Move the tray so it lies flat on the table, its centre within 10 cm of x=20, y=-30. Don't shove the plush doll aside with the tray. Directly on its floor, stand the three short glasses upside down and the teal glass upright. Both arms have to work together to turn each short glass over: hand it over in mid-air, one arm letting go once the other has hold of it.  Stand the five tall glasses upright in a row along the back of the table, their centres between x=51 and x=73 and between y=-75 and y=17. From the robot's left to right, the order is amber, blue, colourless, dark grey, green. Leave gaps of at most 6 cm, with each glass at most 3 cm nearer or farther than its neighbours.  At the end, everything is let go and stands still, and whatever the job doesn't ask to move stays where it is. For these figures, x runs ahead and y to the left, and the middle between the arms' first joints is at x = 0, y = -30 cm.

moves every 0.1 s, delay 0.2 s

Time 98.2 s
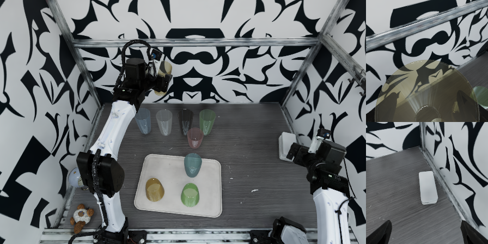C552 R623670354530557577593502463089 L478631419540529587587516454080

L436504485505504497490
L442512486506505497490
L448515487507505497490
L457522488508506497490
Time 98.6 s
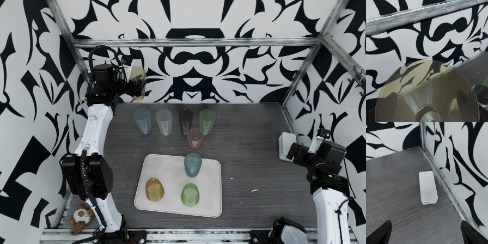C552 R623670354530557577593502463089 L451639418538533587590510457080

L463528489509506497490
L472533491509505498490
L479538494509505498490
L486543497508505498490
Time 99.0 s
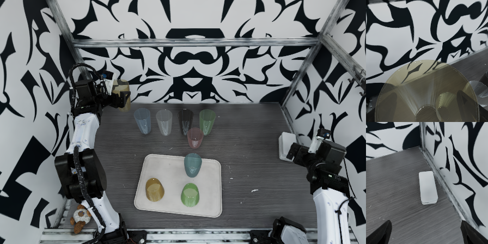C552 R623670354530557577593502463089 L432655416539533586590504457080

L488550500507504498490
L492548500506503498490
L494543500507503499490
L498532500508503500490
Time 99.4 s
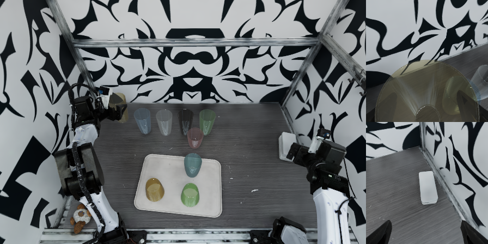C552 R623670354530557577593502463089 L426674415542531585590500456080

L499526500508502501490
L500519499507502501490
L500515498507501501490
L500505498506501501490
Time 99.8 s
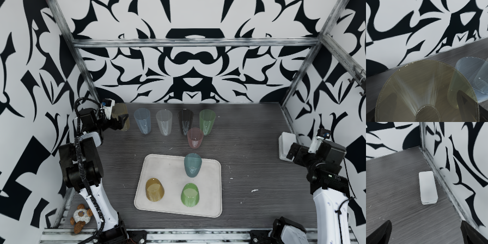C552 R623670354530557577593502463089 L424689415543531585589500455080

L501498497505501500490
L501493497505501500490
L501493497504501500490
L502495496
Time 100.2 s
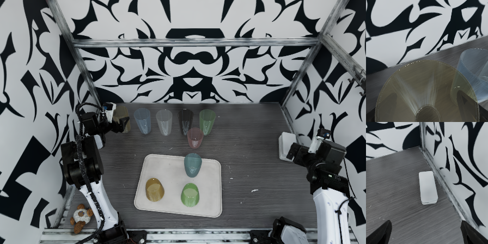C552 R623669354530557577593502463089 L424695415543529586589502455080

L502496496
L501496496
L501495498
L500494499
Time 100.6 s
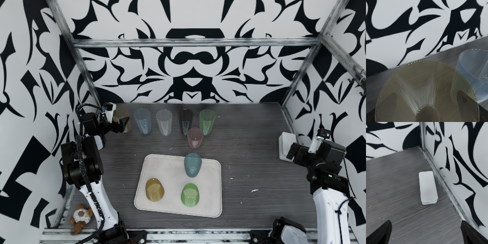C552 R623669354530557577593502463089 L424695415543527586589502454080

L500494499
L500495499
L500495500
L500495500
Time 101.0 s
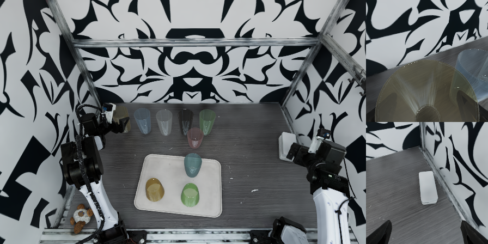C552 R623670354530557577593502463089 L424695415544526586589502454080

L500495500
L500495500
L500496500
L500498500
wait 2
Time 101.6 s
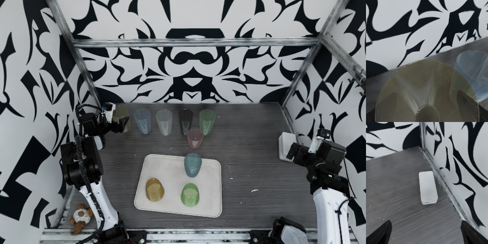C552 R623669354530557577593502463089 L424693414544526586589503454080

hold
R490502504498500501500 L500506500
R480505508497500501500 L500511500
R465507513495499501500 L500516500499500500490
R459508514494501502500 L499522500
R451508516492504502500 L499524501
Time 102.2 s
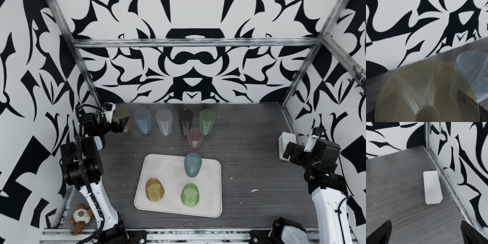C552 R618670356526558577594502466089 L424693414544526586589503454080

R446510518491506502500 L499526501
R441510518491508501500 L500526501497500500490
R441511516492509501500 L500522500497500500490
R441508514494510500500 L500519501497500500514
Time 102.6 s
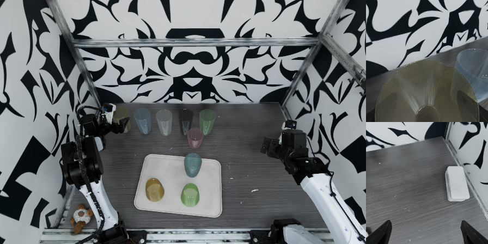C552 R599673363519564574597501474089 L424695414544525586589504454080

R441506514495510500500 L500519501497500500511
R439507514496510500500 L500519501497500500510
R438508513497509500500 L500520501497500500500
R437509510499508500500 L497515495497500500500
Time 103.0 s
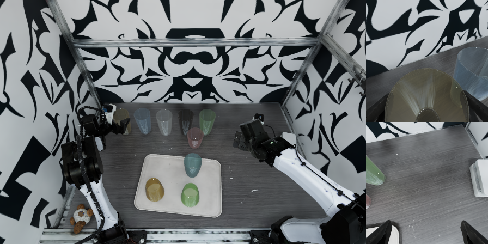C552 R571678372517572567597500475089 L424695414544525586589504454089

R437510509499507499500 L494506489
R437511508501507499500 L491493482
R437512509501506499500 L489485478
R443516507502506498500 L489476475500500500500
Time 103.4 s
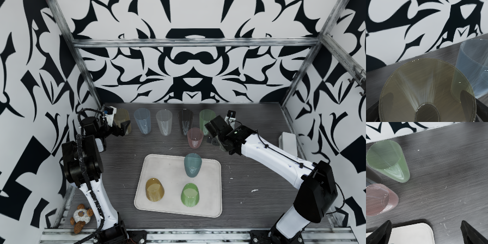C552 R545681378516574566597503474089 L423700413543527586589502454089

R447519507502505497500 L489473475500500501500
R460525509502505496500 L489484472496498500500
R469529511502505495500 L488496468492496500500
R487532513501505495500 L496503463489494499500
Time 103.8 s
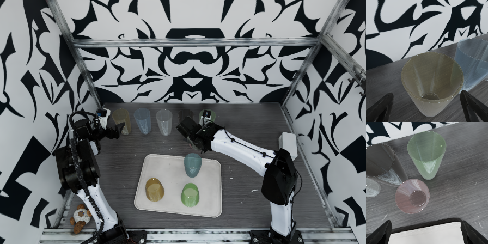C552 R521686382514573567596506473089 L418695407541527587590503456089

R498532516501504495500 L503502460487493499500
R504521511501503495500 L513493456487490500500
R505511507502502496500 L517485454486487502500
R507506504502502496500 L523477450485484503500
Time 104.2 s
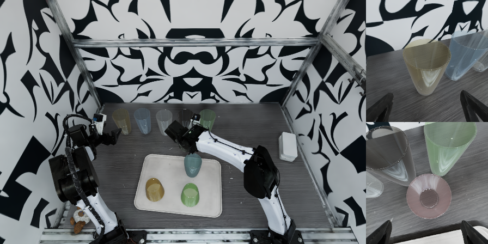C552 R514695386516573567596505472089 L417695396537535586592498461089

R508505503502502496500 L527475447483481502500
R509505502501502495500 L529477446483478501500
R511506501500502494500 L525483446483475500500
R510506500500502494500 L519490449483475500500
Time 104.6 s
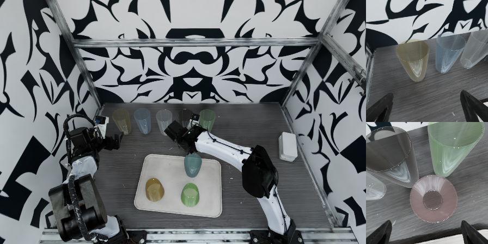C552 R513696387515572568595508471089 L425683381523543587596501474089

R508507499499501495500 L513495452483474499500
R506508498498501496500 L507499457485476499500
R503507498498500497500 L503498461487477500500
R502504498 L497497473491482500500
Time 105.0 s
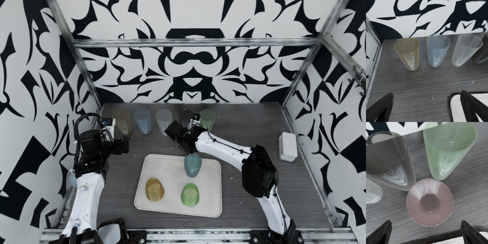C552 R515696387518571569595505470089 L436674368508550586599502490089

L493496484494486501500
L490498491496490500500
L492498494498493500500
L496495496499495500500
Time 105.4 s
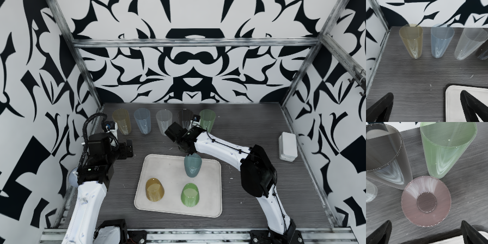C552 R515697387520571567595502470089 L438674362497557582600502503089

L497494497500496500500
L498493498
L499495498
L500497499
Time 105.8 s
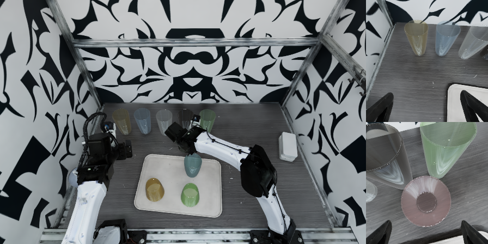C552 R515698387520571567595502470089 L436674361493559580600502508089

L501498499
hold
hold
hold
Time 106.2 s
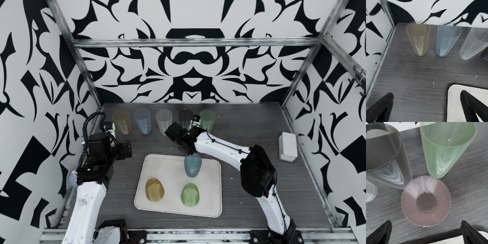C552 R515698387520571567595502470089 L436673361492559581600502509089

hold
R500506504
R501513508
R502521514
R502526519
R500528521
R499529521
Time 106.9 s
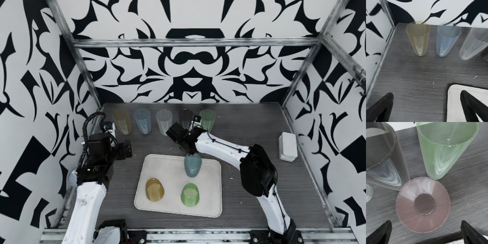C552 R517700388521571567595501469089 L436673361492559581600502509090

R498526518
R497522517
R496517514
R495515512
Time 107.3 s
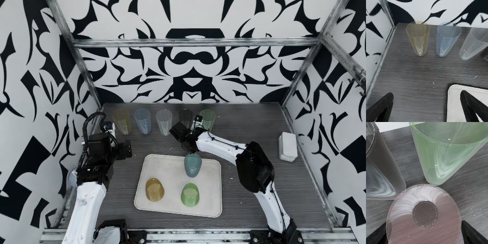C552 R519706395522570568595501468089 L436673361492559581600502509090

R494512508
R493510505
R493508503
R493508503
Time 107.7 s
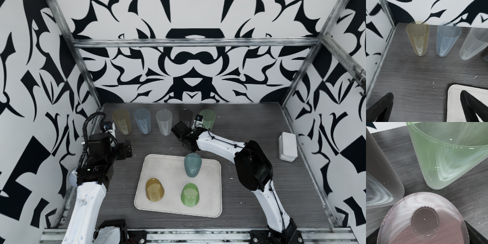C552 R520709397522570568595501469089 L436673361492559581600502509090

R493508502
R494508502
R495507502
R496503502
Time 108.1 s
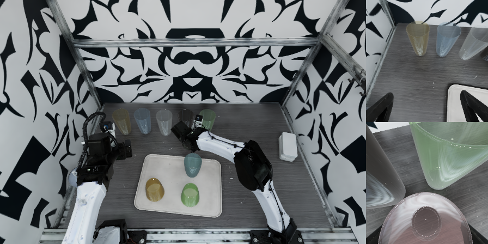C552 R520710398521571568595501469089 L436673361492559581600502509090

R497500502
R498498502
R499497502
R499497502
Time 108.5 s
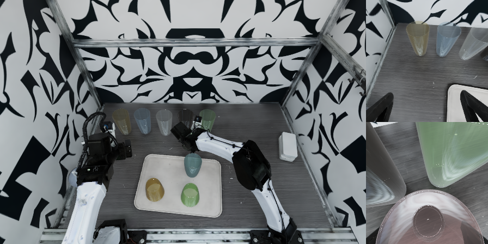C552 R519712398520572567595502470089 L436673361492559581600502509090

R499497501
hold
hold
hold
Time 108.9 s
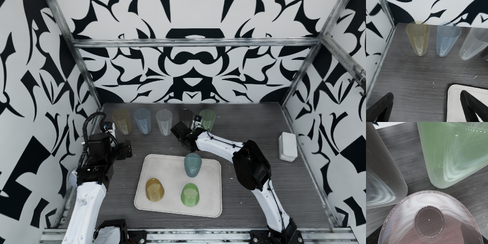C552 R518711398519571567595503470089 L436673361492559581600502509090

hold
R501500500500500500466 L503500501500501496500
R501500500500500500466 L506500502500502492500
R501500500500500500475 L511501503500503485500
R501500501501500500475 L515502504500505479500
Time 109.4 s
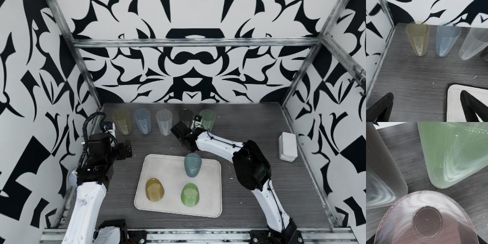C552 R518711398519571567595503470081 L436673361492559581600502509090

R501492500501500500475 L518504506500506473500
R501484500 L522504506500507468500
R501476499501500501490 L527505507500509464500
R501468499501500503490 L531507506500510462500
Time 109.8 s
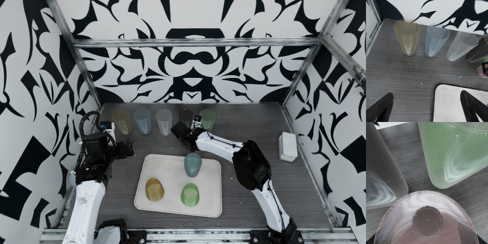C552 R518711398519571568595503470081 L440672362507558581598482504090

R501467497502500507490 L533510505499512461500
R502466496503499510490 L534510504498513461500
R502464495504499513490 L534505504499514461500
R501464495505499516490 L535501504499514461500
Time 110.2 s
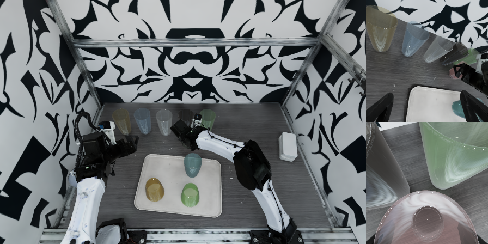C552 R518708398518572567595504470081 L447672364533550580587450495090

R499467495505499517490 L536498503499516462500
R497469495506499518490 L537495503498517462500
R496469494506499520490 L540492503497519464500
R495468494507498522490 L543488502496520465500
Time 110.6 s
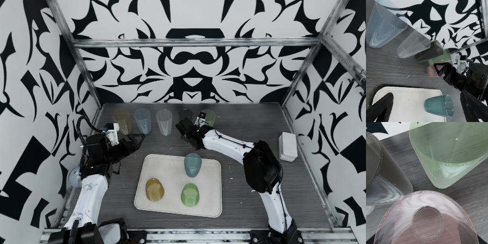C552 R519703396511573568595513472081 L455673366555536575565425488090

R494464493508498525490 L545484500494520468500
R493461493508498528490 L544483499492520471500
R491458491509497532490 L540483498490518476500
R490456489510497535490 L536485498488517479500
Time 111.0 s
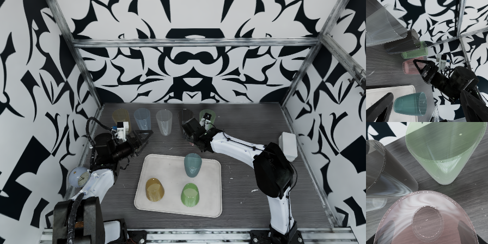C552 R520700394499572570593527474082 L466672369576517563534407484090

R488453486511496538490 L530484499488514483500
R485450484512495542490 L526484501489512486500
R483446483512493544490 L515490500492507491500
R482444482512493546490 L507496500495504495500
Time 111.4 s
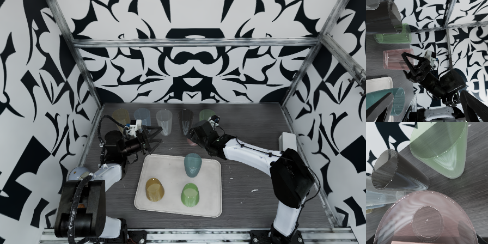C552 R521695389480566573583550477082 L477668369588504547510401491090

R479441482512492547490 L501501500496502497500
R477440481512491547490 L500504500497501498500
R473440484512491545490 L500505500497501499500
R471440486511491544490 L500506500497501500500
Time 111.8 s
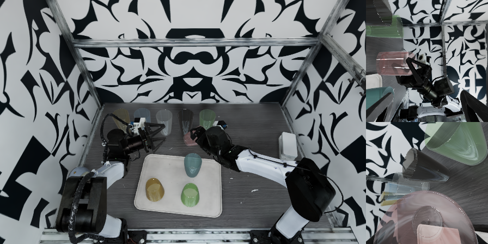C552 R518688382454547575557581485082 L481664370591500542502400495090

R470443492511491541490 L500506500
R471449496510491538490 L500505501
R472460499508491532490 L499504501
R475469499506491528490 L499503501
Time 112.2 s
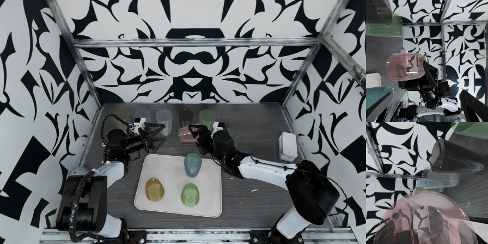C552 R512678381438522575526596493082 L481665370591499541501400495090

R482472496505493521490
R488470494506494516490
R492468493506496512490
R493472493506496509490
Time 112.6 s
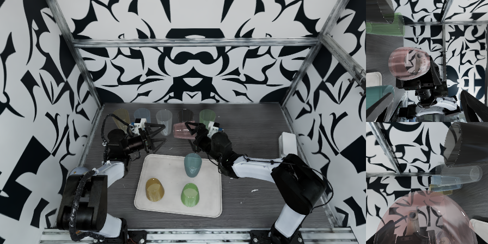C552 R507677383432509573507600494082 L481665370591500541501400497090

R494477493505496507490
R494478493505496506490
R494480494504497505490
R496484495503498504490
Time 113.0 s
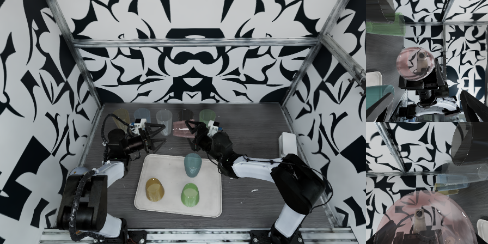C552 R506674383431504572502600496082 L481666370591500541501400498090

R498487497502499503490
R500490499
R501492499
R501494499
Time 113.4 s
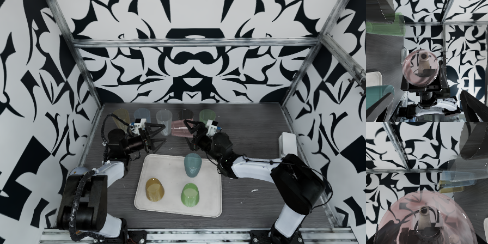C552 R504672381429500571499600498082 L481666370591500541502400498090

R501496500
hold
hold
R501502500
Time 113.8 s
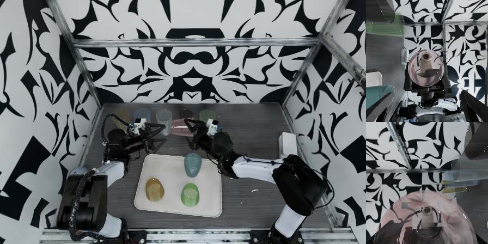C552 R505669381429499571497600499082 L481666370591500541502400497090

R501502500
R501502500
R501502500
R500502500
R501502500
hold
R500502500
R500502500 L507500504
R500502500 L513500509500499499500
R500502500 L521500515500499498500
R500502500 L526500520500498497500
R500502500 L525498520501497497500
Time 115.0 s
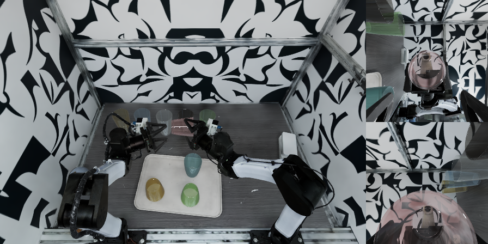C552 R505669381429498571497600500082 L482666371592500540502400497090

R500502500 L523495518501496498500
R500502500 L518494515501496498500
R500502500 L516494513501496498500
R500502500 L509498510499496499500
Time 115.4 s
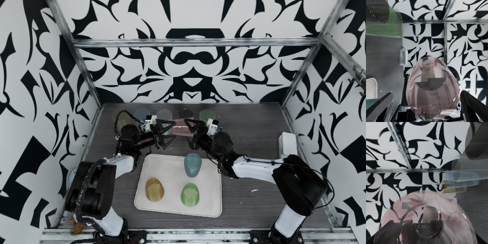C552 R505669381429498571497600500082 L492667376592499539501400497090

L504500506499497499500
L500499504499497499500
L500500503
L500500503
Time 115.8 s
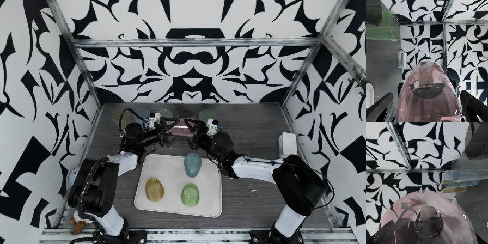C552 R505669381429499571498600499082 L495666378592499540500400496090

L500500503
hold
hold
hold
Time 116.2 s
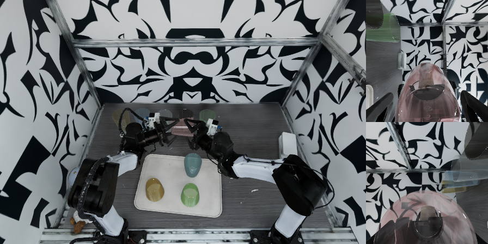C552 R505670381429499571498600499082 L495666378591499541500400496090

hold
hold
hold
L500499499501500500460
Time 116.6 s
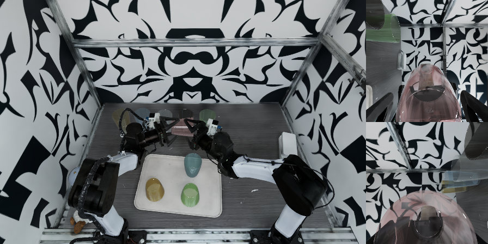C552 R505670381429499571498600499082 L495666379591499542500400498090

L500498499501500500460
L500498499501500500472
R500499500 L500499499500500500475
L500498499500500500475
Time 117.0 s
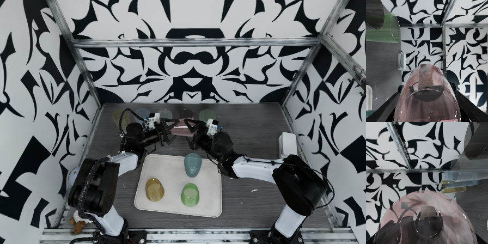C552 R505670381429499571498600499082 L495666379591499542500400498070

L500498499500500500475
R500499500500500500514
R501499500500500500509
R501499499500500500508
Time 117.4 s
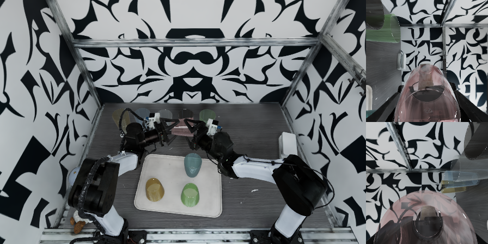C552 R505670381429499571498600499082 L495666379591499542500400498070

hold
R507500495
R513501491
R525503484 L494503501503499502490
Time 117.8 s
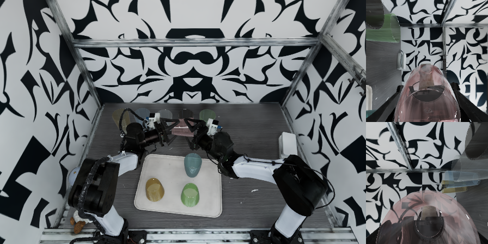C552 R505669381429499571498600499089 L495666379591499542500400498070

R533503479 L489507502506499504490
R538506480503500495500 L478511502511497509490
R539509485505501490500 L469515501514496512490
R536516494509501480500 L460516489517494518490
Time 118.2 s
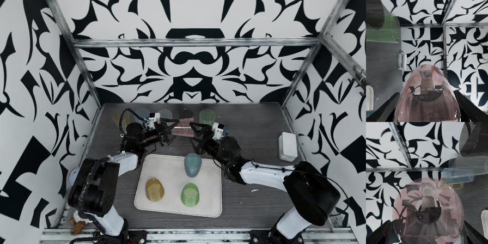C552 R512669375429500570498600499089 L495666379590499543501400495070

R533526500510501472500 L459514476518494523490
R533534504510501465500 L467515463518494529490
R534541506509501461500 L475520458516495534490
R537540504509501460500 L483535461510496537490
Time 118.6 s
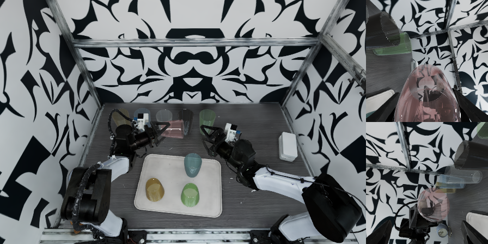C552 R524669373431502572513599509089 L483668376586506551518404481070

R540537503508502459500 L485549467503496540490
R543533500506502459500 L488558473497497542490
R546529498505502458500 L490561475493499543490
R549525495503502458500 L492555479492502543490
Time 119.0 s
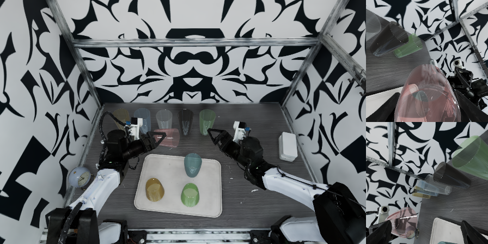C552 R535673374437517576546587519089 L479669365577524559549419467070

R551522493502502458500 L491545484493504542490
R552516492500502458500 L490539487494506542490
R553509491500502458500 L490539488492507541490
R551505489498502460500 L489540490491508540490
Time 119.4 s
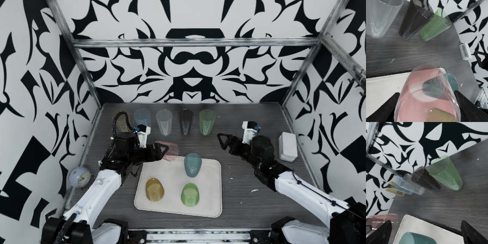C552 R547675373447531579571567522089 L480681359565552556574440470070

R550506487497502461500 L488538490491508539490
R547508486495501465500 L488533492492508536490
R544508486495501467500 L488528493493508533490
R539507487495501472500 L488525494494508528490
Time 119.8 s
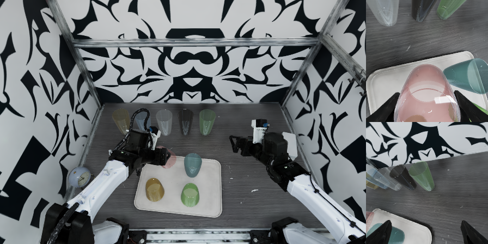C552 R563671370464544582592533522089 L481691357542578547590472465070

R534505488495500475500 L488523495494507525490
R524505492495500483500 L490525495495505519490
R515505496496500489500 L492527496496503513490
R508506498496500493500 L493521496497502508490
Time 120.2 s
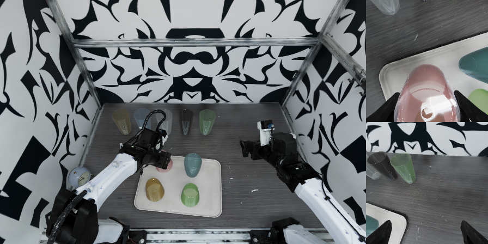C552 R573671366477553582597509522089 L480697356525588541591494459070

R506504499497501496500 L494517496497501505490
R505502501498501497500 L496514496497501503490
R505501501 L497513497497501503490
R504501502 L497513496497501503490
